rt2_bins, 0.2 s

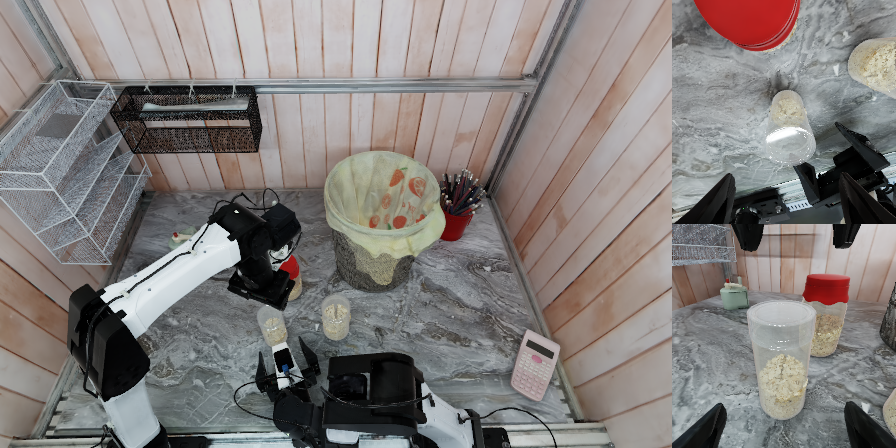R 192 61 69, 93 34 -11, 34 -94 1, 89. L 260 85 179, 0 0 -100, -38 -92 0, 75. Camera -121 -57 885, 64 -1 -77, -3 -100 -1

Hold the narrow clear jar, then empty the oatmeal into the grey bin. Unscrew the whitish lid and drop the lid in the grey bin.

0 128 128 128 128 128 128 15 128 128 128 128 128 128 53
